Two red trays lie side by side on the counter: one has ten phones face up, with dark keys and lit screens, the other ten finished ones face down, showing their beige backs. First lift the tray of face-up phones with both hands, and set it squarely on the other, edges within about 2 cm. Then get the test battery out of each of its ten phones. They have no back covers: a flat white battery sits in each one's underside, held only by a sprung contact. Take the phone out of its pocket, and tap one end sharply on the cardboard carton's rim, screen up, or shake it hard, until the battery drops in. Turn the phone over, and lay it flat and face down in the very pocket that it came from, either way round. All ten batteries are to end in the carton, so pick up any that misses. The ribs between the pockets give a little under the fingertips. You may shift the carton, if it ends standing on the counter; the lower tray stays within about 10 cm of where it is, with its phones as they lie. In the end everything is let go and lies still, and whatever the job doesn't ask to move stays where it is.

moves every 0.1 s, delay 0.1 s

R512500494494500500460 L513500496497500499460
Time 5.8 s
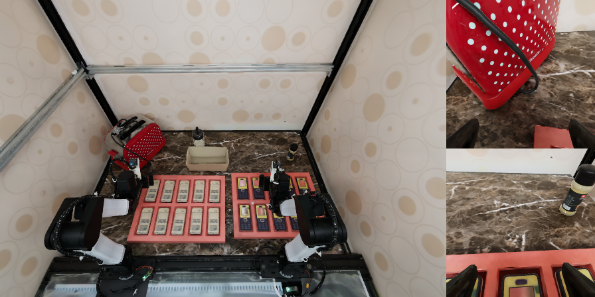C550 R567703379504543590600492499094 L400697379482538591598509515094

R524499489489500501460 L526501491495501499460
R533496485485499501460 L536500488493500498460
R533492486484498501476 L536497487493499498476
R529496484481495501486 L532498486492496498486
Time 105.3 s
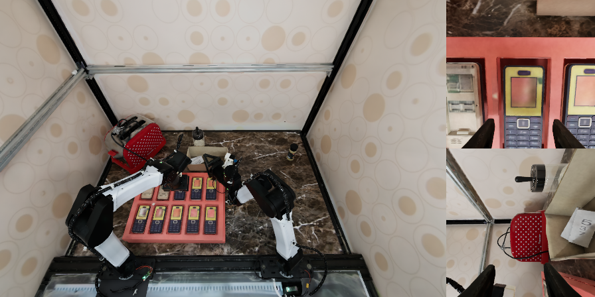C550 R484690389438497578500600504055 L451698363500594534600500502061

hold
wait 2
L500504500
L499508500
L499513499
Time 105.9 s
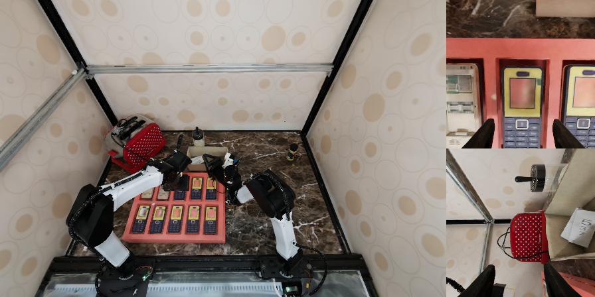C550 R484690389438497578500600504055 L451699363500594534600499502061

L498517497
L497522495
L497523495
L497522496
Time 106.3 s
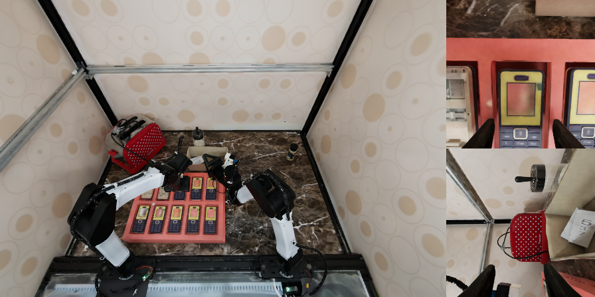C550 R484690389438497578500600504055 L451702364500594535600499502061

L498523496
L498530496
L498536496
L498535496497501500477
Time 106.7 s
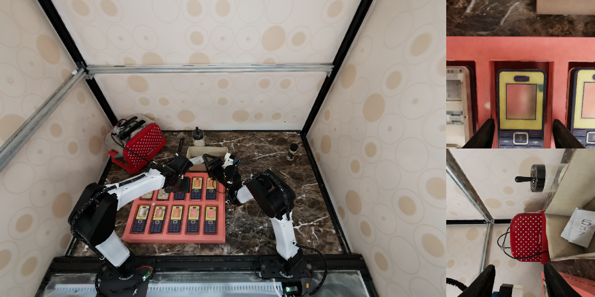C550 R484690389438497578500600504055 L451703363499593536600500502061

L499534496496501500477
L497519494495501501486
L495505494495501501490
L495502494495501501490
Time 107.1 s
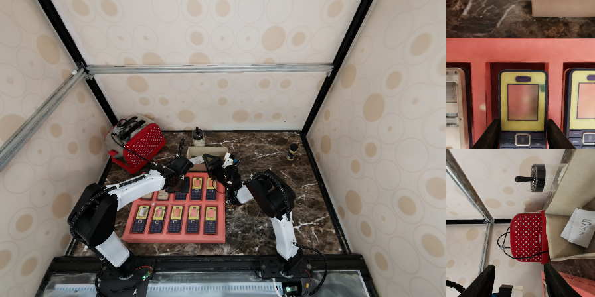C550 R484690389438497578500600504055 L452703364501593538600499502048

L495490494495501501490
L496477494495501501490
L496465495496501500490
L499460499497505500490
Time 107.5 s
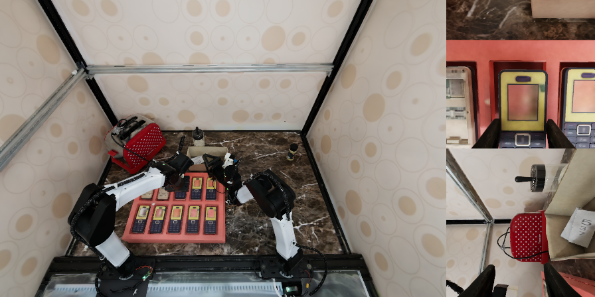C550 R484690389438497578500600504055 L453699364500593536600500501048

L499461500496508500490
L500471501496516501490
L500482501496522501490
L501494500495527503490
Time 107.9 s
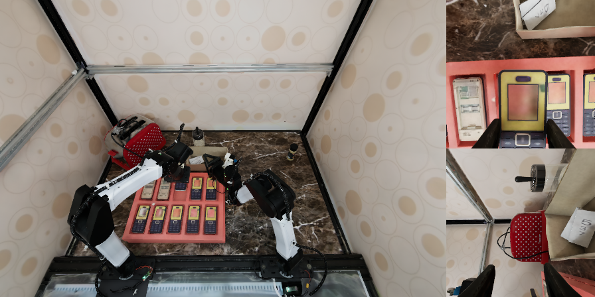C550 R484690389438497578500600504055 L455686368504592538600498494048

L503498502495530503490
L507495507496531502490
L509492509497532500490
L510491510498532500490
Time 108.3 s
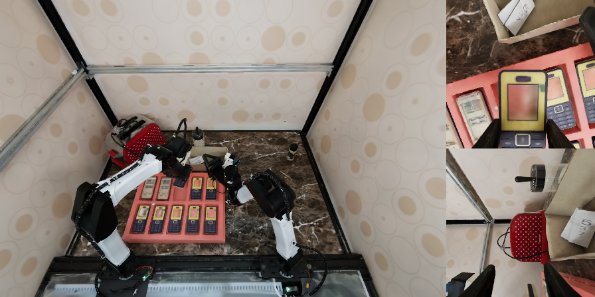C550 R484690389438497578500600504055 L457685371510594534595501470048

L510492509498532500490
L510493508498533500490
L510493507497533500490
R493500494500498500500 L506495502497524499490
